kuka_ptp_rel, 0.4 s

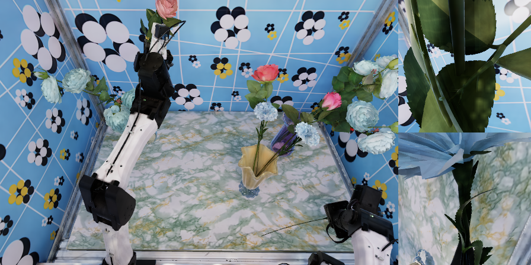R joints -27 43 36 -56 -3 53, 169 -386 111, 41 -16 -90, -90 -19 -38, 2. L joints -20 108 119 7 -39 31, 531 228 535, 91 35 23, 41 -85 -33, 1. Camera -114 67 888, 64 0 -77, 1 -100 0

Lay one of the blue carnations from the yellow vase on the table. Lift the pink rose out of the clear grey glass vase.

R: PTP_REL {A1 -1.35, A2 4.14, A3 -10.63, A4 12.58, A5 -0.94, A6 -0.20}
R: GRIP(0.0)
L: GRIP(0.0)
